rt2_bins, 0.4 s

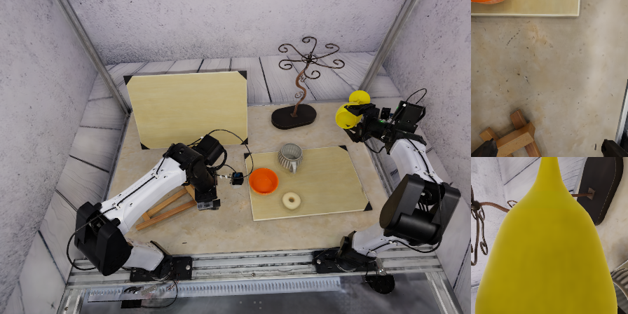R 422 -352 253, 79 50 -35, -34 -12 -93, 74. L 192 118 159, 2 -23 -97, -100 -8 0, 79. Camera -149 44 891, 56 0 -83, -4 -100 -2

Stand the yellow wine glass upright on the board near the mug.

0 106 143 124 167 169 129 68 128 128 128 128 128 128 40
